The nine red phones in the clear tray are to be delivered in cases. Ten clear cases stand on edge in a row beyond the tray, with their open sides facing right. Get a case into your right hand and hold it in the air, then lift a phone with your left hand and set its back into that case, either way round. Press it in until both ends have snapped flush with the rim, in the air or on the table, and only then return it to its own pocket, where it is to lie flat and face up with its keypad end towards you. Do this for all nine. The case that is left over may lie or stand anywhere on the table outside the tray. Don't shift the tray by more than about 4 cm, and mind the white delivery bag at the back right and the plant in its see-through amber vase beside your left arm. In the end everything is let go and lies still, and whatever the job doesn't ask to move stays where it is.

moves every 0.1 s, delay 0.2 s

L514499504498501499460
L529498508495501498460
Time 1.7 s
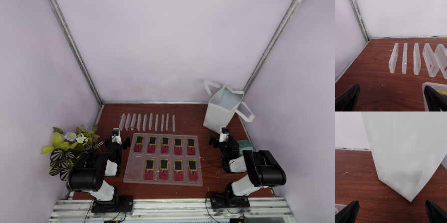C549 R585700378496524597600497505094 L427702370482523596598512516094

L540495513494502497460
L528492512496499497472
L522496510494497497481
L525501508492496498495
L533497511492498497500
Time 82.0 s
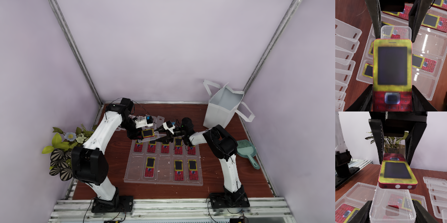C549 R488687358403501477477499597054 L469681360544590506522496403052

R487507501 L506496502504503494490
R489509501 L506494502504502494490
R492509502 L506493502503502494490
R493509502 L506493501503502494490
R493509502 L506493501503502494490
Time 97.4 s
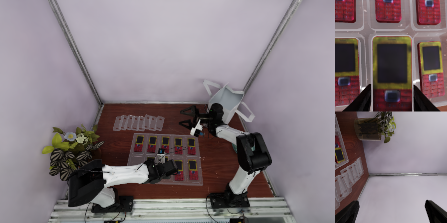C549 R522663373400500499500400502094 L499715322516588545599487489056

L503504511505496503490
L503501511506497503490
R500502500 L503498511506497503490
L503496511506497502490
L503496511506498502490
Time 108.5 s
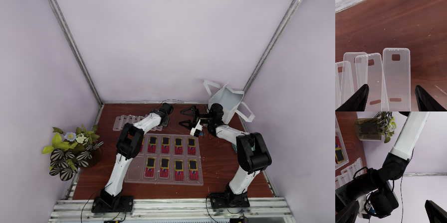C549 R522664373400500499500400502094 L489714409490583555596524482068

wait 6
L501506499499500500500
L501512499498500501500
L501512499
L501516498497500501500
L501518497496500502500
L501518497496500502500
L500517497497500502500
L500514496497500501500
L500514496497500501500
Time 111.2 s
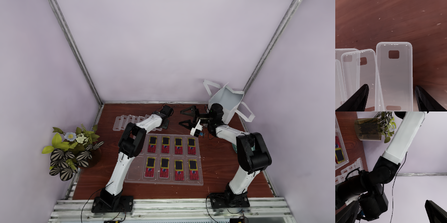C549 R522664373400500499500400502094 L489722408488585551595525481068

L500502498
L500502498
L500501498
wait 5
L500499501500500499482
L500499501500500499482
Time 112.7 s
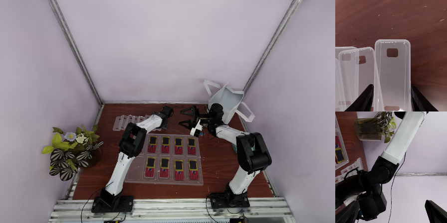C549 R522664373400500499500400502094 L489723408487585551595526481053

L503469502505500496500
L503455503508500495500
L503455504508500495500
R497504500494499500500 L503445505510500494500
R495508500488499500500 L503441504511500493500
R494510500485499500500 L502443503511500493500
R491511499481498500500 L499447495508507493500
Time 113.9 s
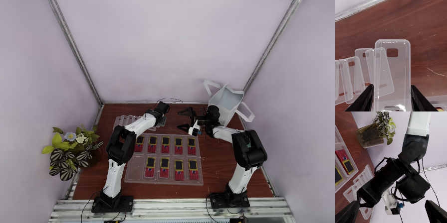C549 R519670373400501497498404529094 L487703401500582557594519473052

R487514495472498499500 L495473473501531495500
R487515495472498499500 L495475471501532496500
R487515495472499499500 L494475470500532496500
R487514494472499499500 L493477467499532496500
R487513493473498499500 L492479464498532496500
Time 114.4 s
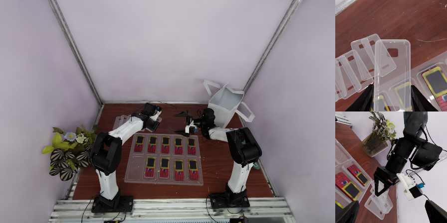C549 R515676371400502494494420560094 L480699390520585549582513445052

R488513494473498499500 L491481461498532496500
R488513494473498499500 L491482458497533496500
R488514493472498498500 L491483457497533496500
R488513492473498498500 L491483456496533496500
R488513491473498498500 L491484454496533496500
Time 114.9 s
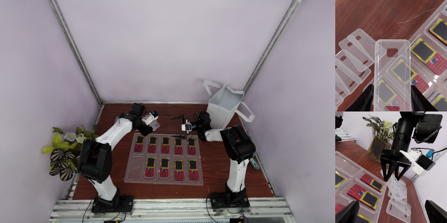C549 R511682368400503491491445583094 L475695378537586535561507421052

R488513491473499498500 L491484453496533496500
R489514491473499498500 L491482453496533495500
R487513490473498497500 L496481464498525495500
R485512490473498497500 L501481477500517495500
R474506490479497498500 L505480488502511495500
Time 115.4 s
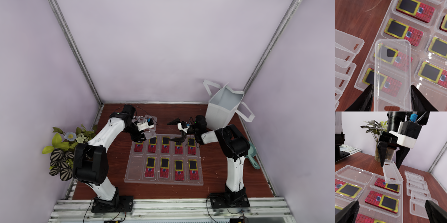C549 R507688365401504488487477596094 L469694364546588514531498405052

R463501490485496500500 L505480494503507495500
R458496492491496501500 L505481497504505495500
R468491497496497502500 L505482498503504495500
R475489499 L504484498503502495500
R479489499500499502500 L502489499502501497500
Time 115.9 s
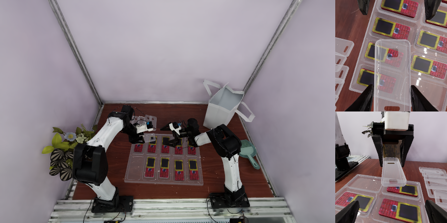C549 R496692360402504481481501598094 L470693360549587508521497402052

R478491498 L501496499
R478493496
R481495497500499501500
R485495499
R486495500500499501500 L499502501
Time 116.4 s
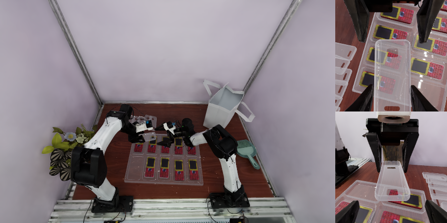C549 R489690359402503479479501598094 L471689360552585509519499402052

R487495499
R487495499
R487495498500499501500
R489495499
R492496500
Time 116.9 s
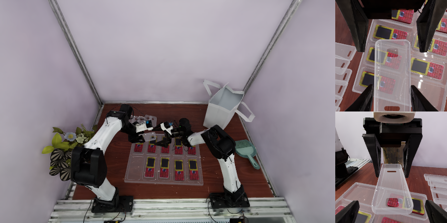C549 R485689358402503479479501598094 L471689360552585509519499402052

R495496500
R495496500
R495496500
R495496500
R496496500
R498497500
hold
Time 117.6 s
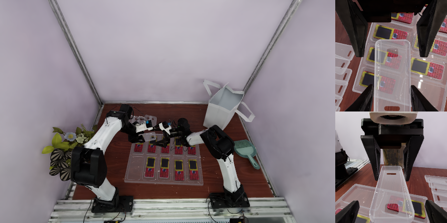C549 R483689358402502478478502598094 L471689360552585509519499402052

hold
hold
R500499500501499501460
R500499500501499501460
R500499500501500500460
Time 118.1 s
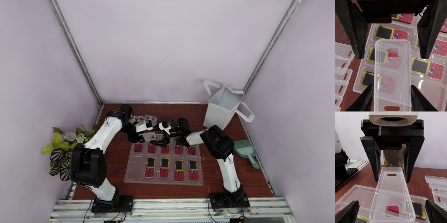C549 R483689358402502478478502598085 L471689360552585509519499402052

R501499499501500500460
R501499499501500500460
R501499499500500500460
R501499499500500500460
L500501499499500500522
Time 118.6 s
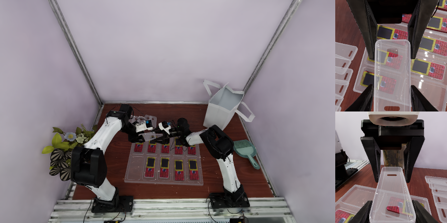C549 R482689358403502478478502597054 L471689360552585510519499402052

L500501499499500500522
L500501499499500500512
hold
hold
hold
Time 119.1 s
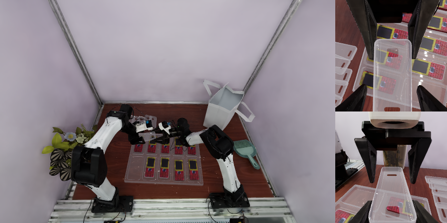C549 R482689358403502478478502597054 L471690360552585509519499402074

R515499503 L500494499
R529498507 L500489499
R539496510 L500485500
R545490514503503501490 L501483502
R546486512504504502490 L500484501
R543486508504503502490 L500486500
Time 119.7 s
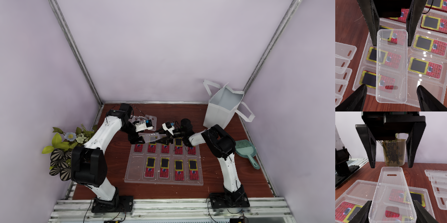C549 R490692360402504479480506598054 L470687360552585508519498402074

R542487507504504502490 L509494494500494499489
R544488507504505501490 L518501488500489499489
R543487506503505501490 L524505484500485499493
R539477508504505501490 L528502485502482499500
R534469510504505501490 L528500491504479498500
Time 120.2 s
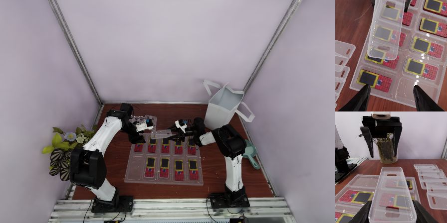C549 R507690364401504488489506599054 L472687357551586508525494403063

R530466509503504501490 L526501494504478498500
R526464508501504500490 L526501495504477497500
R524465508499503500490 L526501496504476497500
R521465508497503500490 L526500496504476497500
R522461507498503500490 L526500497504475497500
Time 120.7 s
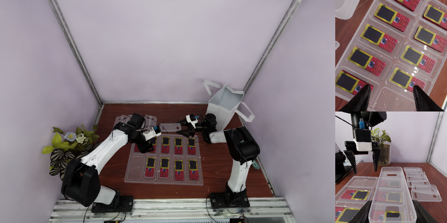C549 R520679369400502497497500600054 L483692348547587515543492410063

R523458507498503500490 L527500497505475496500
R523456505498503500490 L525500497505475496500
R516469504497502500490 L528500495505473496500
R508484502496501500490 L532500493505470495500
R503495501495500500490 L525497498505475495500
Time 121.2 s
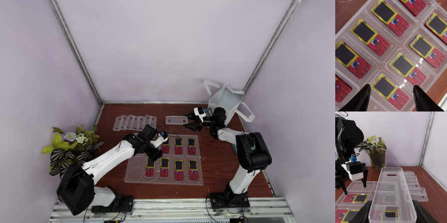C549 R528664371400502502502498600054 L493697340541588524562492422063

R502498502496500500490 L525501497505473495500
R502497502 L527505496504471495500
R502497502 L524505497504475496500
R502497502 L526505494503475495500
R502497502 L528502495504471494500
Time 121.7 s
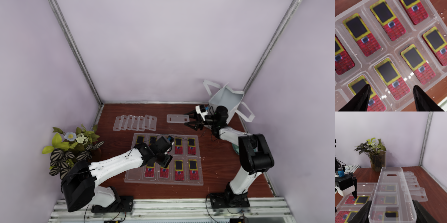C549 R529662371400502502502501600054 L504700333534588533579493440063

R502497502 L525498499505475494500
R501498501 L531497494505475494500
L531498494505472494500
L526497497505476495500
L522503493504477495500
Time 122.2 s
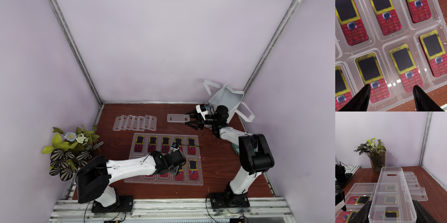C549 R529662372400502502502503600054 L513706327524589540592492461063

L515505495504476496500
L516506496504477497500
L511508498504482498500
L504507502504487499500
L500506505504490500500
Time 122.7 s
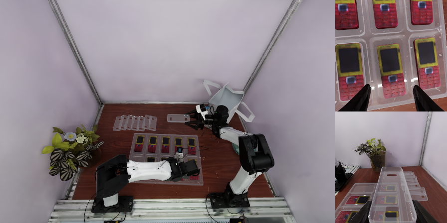C549 R529662372400502502502503600054 L522711322515588544598491485063

L501505506504493501500
L502505505504495501500
L502503505505496501500
L502502505505496501500
L503502504505497501500
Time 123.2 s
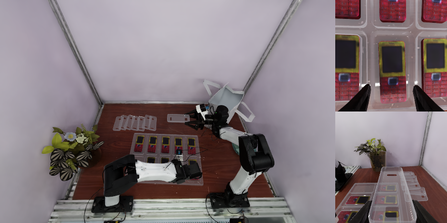C549 R529662372400502502502503600054 L522716321509589544600493494063

L504501504504497500500
L504498504505498500500
L505495504505499499500
L505494504505499499500
L505494504505499499500
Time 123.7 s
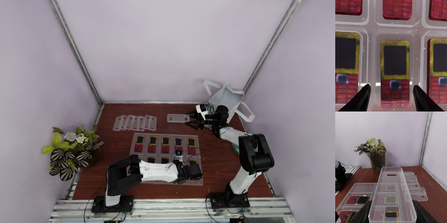C549 R529662372400502502502503600054 L521718321506589544600495497063

L504494504505499499500
L504495503504499499500
L502497502
L501498501
hold
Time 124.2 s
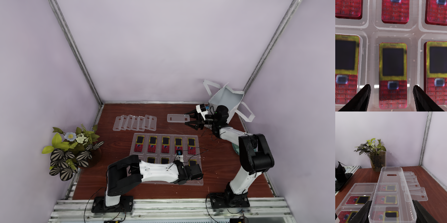C549 R529662372400502502502503600054 L522717322506588547600494497063

hold
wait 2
L502503500499500501500
L503506501
L502507501499500502500
L500505500
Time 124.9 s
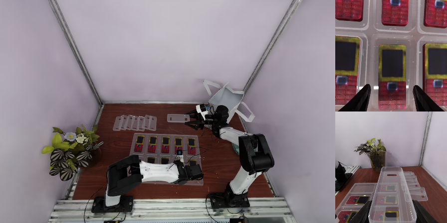C549 R529662372400502502502503600054 L523717323506587549600494498063

hold
hold
hold
hold
hold
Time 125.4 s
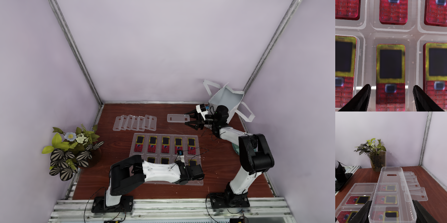C549 R529662372400502502502503600054 L523718323505587548600495498063

L498506500499500502500
L498511500499500503500
L497511500499500503500
L498510500499500503500
L499508500499500503500
L500509500499500503500
L499508500
L498508500
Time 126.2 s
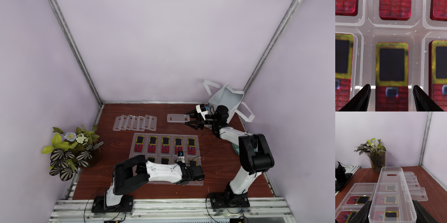C549 R529662372400502502502503600054 L523722323502588547600499498063

L498508500499500503500
L498509500
L498507500
L499504500
hold
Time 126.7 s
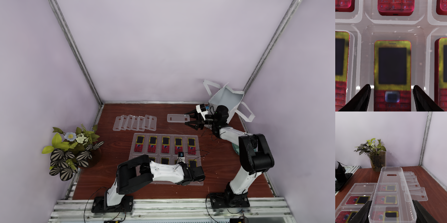C549 R529662372400502502502503600054 L523725323499588547600502498062

hold
hold
hold
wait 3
L501500500500500500460
L501500499500500500460
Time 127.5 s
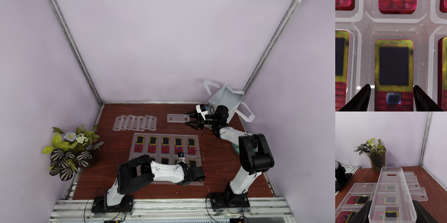C549 R529662372400502502502503600054 L522726323498588547600503498062

L500500499499500500460
L499500500499500500460
L499500500499500500460
L499485499501500496490
L499470498502501491490
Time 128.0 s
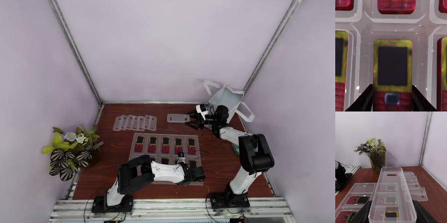C549 R529662372400502502502503600054 L523726323499588547600503498052

L499456499502500487490
L499444500503503487490
L501442501503507488490
L497452499503508493490
L487459504502515498490
L479462508502520502490
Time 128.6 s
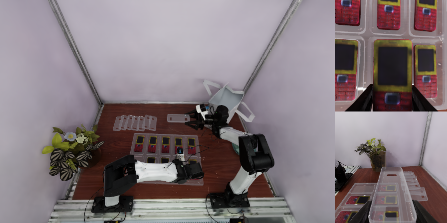C549 R529662372400502502502503600054 L524710323513586549599488495052

L470466516502523503490
L465470521503525503490
L471480516502522503490
L473482515503523503490
L475482516503525502490
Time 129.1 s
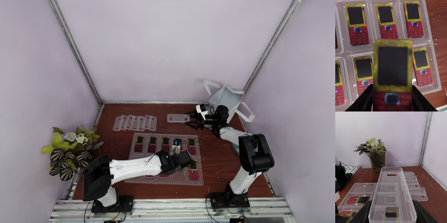C549 R529662372400502502502503600054 L515698328522586546596488475052

L477483514503522501490
L476479516503523500490
L476479515503526500490
L477483512502523501490
L476482512503524501490
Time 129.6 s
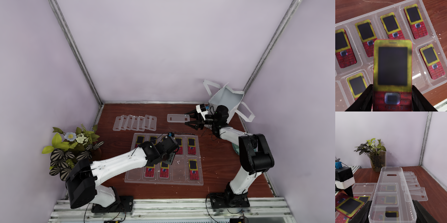C549 R529662372400502502502503600054 L505692336530586541589491454052

L476480511503526500490
L480478510503524499490
L479472514505524498490
L480469513505527497490
L483472511505524497490
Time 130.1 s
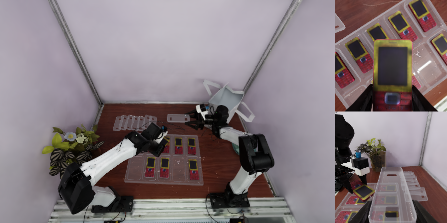C549 R529662372400502502502503600054 L492689344534588533577494437052

R494514499500498499490 L482475511504523498490
R488527499 L485480508503524499490
R484541498500496499490 L483482510502525499490
R481553496498496499490 L479482512503524499490
R479560492496495499490 L479481510503525499490
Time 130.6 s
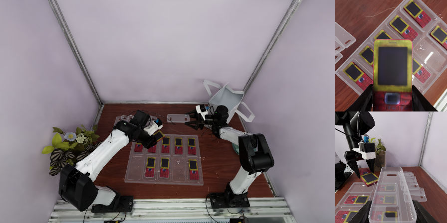C549 R528663372400502502502500600054 L483681352541587527561495421052

R480557489497496499490 L480480509502525498490
R476549488500495500490 L482484507502526498490
R472545487501495500490 L484489505502526498490
R470542486500495500490 L486493502501525498490
R465533487500494500490 L493504497501521497490
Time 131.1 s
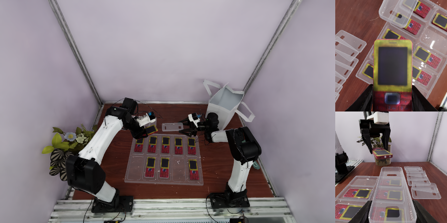C549 R521680369400502494494502600054 L473675360544588518542498409052

R460525489500494500490 L499514494502516497490
R456518491500493500490 L504523492501513496490
R454513492500494500490 L505517494502509496490
R455513491498495500490 L506504500504506495490
R458515491497496499490 L506496502504504495490
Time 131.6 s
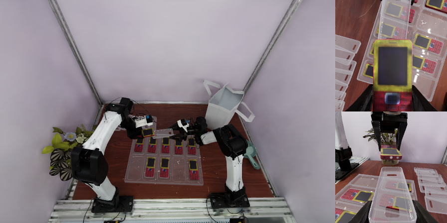C549 R506688363401502483483499599054 L469681360545589507524496403052

R469517494496498498490 L506495501503503495490
R474515496495500497490 L505495500502502495490
R478514497494502497490 L505495500502502495490
R478514497494502497490 L504496500502501496490
R479515496494501497490 L502497499501501497490
